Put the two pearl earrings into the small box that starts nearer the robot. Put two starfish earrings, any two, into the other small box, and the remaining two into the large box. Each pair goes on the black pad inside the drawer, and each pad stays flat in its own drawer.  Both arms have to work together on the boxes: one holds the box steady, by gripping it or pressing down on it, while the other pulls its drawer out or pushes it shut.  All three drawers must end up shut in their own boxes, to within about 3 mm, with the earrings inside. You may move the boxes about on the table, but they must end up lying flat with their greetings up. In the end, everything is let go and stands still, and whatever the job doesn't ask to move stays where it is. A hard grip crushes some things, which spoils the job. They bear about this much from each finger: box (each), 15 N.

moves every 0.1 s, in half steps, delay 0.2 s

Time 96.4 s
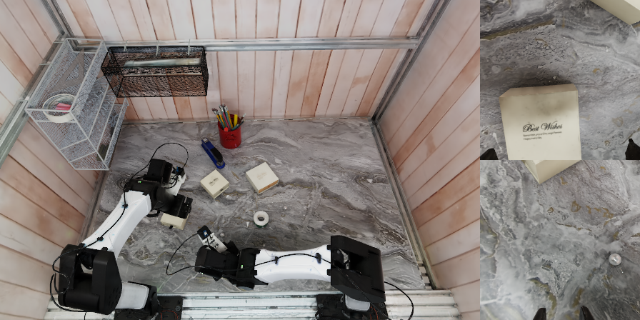C556 R479727314461577550577498564025 L445723350513596526595495469091

L479504505511498505500
L479506505511498505500
L481506504509498506500
L482502505509500506500
L484496509509500506500
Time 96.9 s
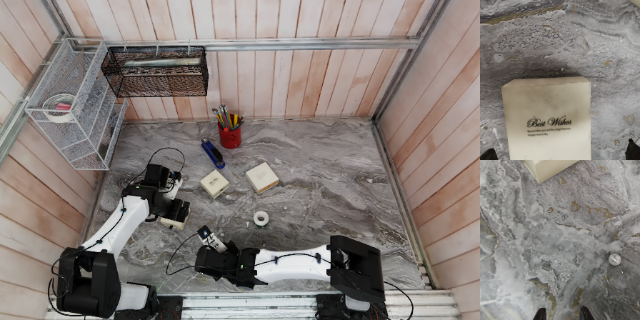C556 R479727314461577550577498564025 L443726348513596526596495472091

L485494510509500506500
L487494509509500506500
L487494509509500506500
L488494508509500506500
L490494507508500504500
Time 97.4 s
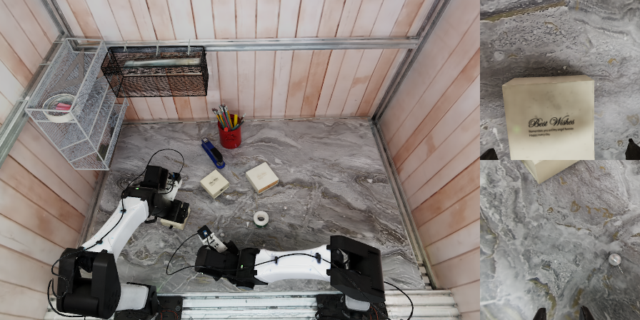C556 R479727314461577550577498564025 L442727348513595527596495472091

L492496506505500504500
L495500503
hold
hold
hold
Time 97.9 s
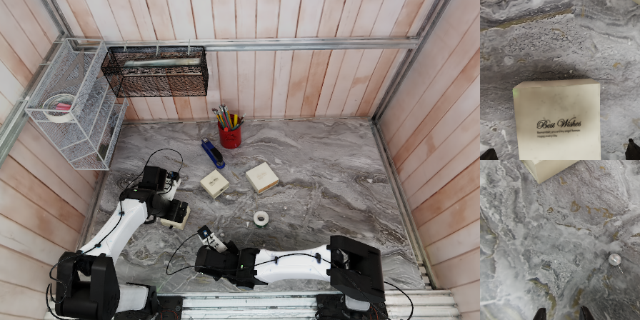C556 R479727314461577550577498564025 L441726349511595531596498471091

hold
L501512502500498500500
L501522504500494500500
L500532507500492500500
L502536511499492498500
L502542511499494498500
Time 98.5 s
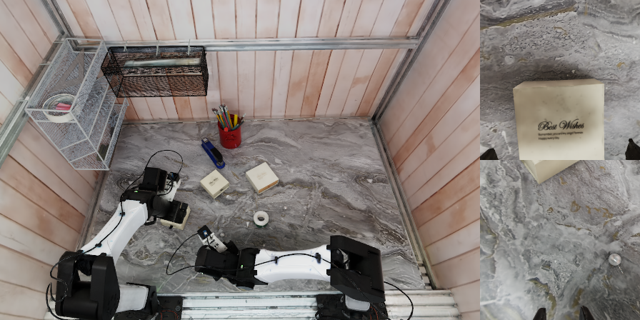C556 R479727314461577550577498564025 L440728349510595531596499472091

L503544508
L503544505
L505544507
L504530509502496499484
L504516509502496499484
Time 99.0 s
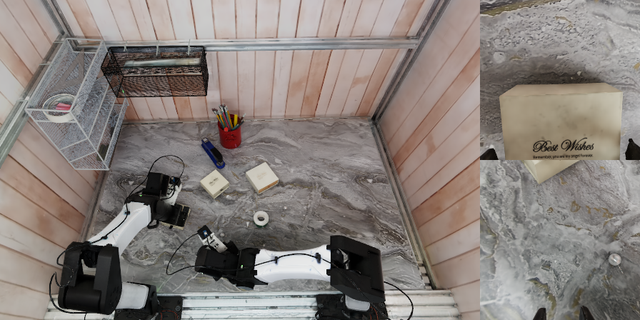C556 R479727314461577550577498564025 L440736349509595530596499473091

L504506509502496499491
L505504507
L502506503
L504506502
L508488504501482497500
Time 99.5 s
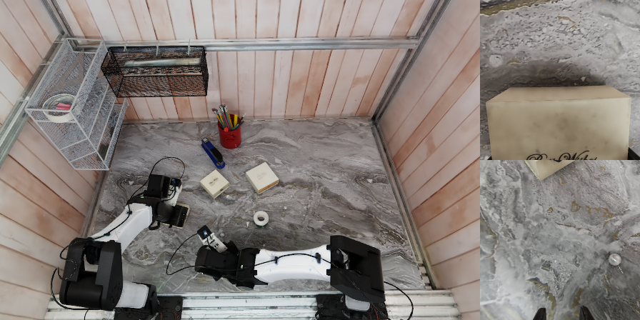C556 R479727314461577550577498564025 L440738350509594532596500474077

L513472505503470498500
L517478503502456499500
L516486501497448499500
L511488505500442500500
L509490506500438500500
